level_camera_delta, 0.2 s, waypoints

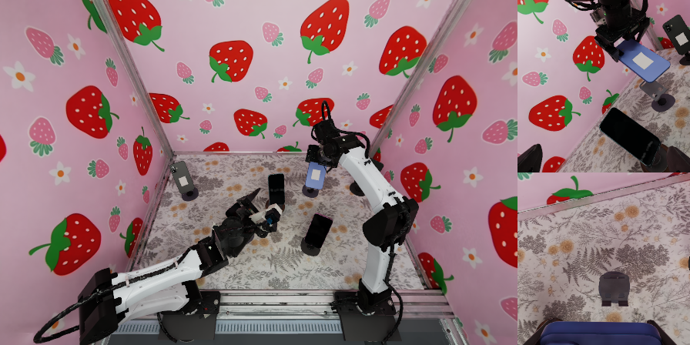R 249 629 587, 7 82 57, 97 6 -22, 71. L 26 591 357, 56 6 83, 63 62 -47, 95. Camera 888, 0 77 63, 100 0 0

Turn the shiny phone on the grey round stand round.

R510518504494497492489 L501500500500500500501
